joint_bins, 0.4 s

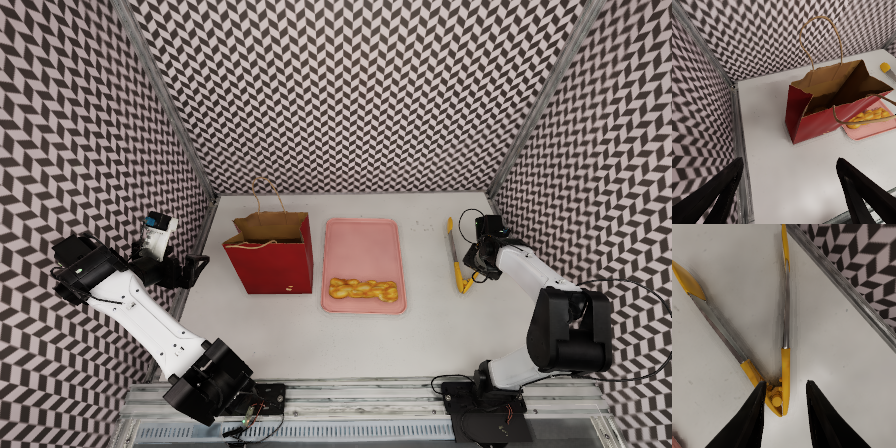R joints -4 87 57 -36 16 32, 338 -375 90, 35 -31 -89, -64 -77 1, 43. L joints 54 71 86 -83 51 62, 238 405 320, 76 -26 -60, -32 -95 2, 93. Camera -131 62 879, 63 1 -78, -1 -100 -1

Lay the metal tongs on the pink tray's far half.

128 128 127 129 128 128 113 128 128 128 128 128 128 255
